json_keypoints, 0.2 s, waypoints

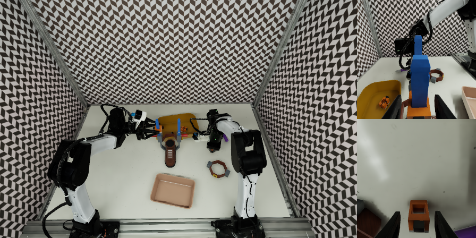R 385 -239 32, 1 1 -100, 97 -25 1, 43. L 381 46 221, -1 -100 -3, -100 1 -2, 43. Camera -114 -56 892, 63 0 -77, -1 -100 -1
{"right": {"points": [383.6, -239.6, 151.9, 354.8, -231.1, 31.6, 415.4, -246.8, 32.3]}, "left": {"points": [382.3, 165.8, 224.2, 349.8, 46.2, 220.5, 412.3, 45.5, 221.8]}}

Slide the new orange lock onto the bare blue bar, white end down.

{"right": {"points": [386.7, -242.1, 140.9, 355.8, -234.6, 21.0, 416.8, -251.0, 20.9]}, "left": {"points": [382.3, 165.8, 224.1, 349.4, 46.2, 220.3, 412.7, 45.5, 221.9]}}
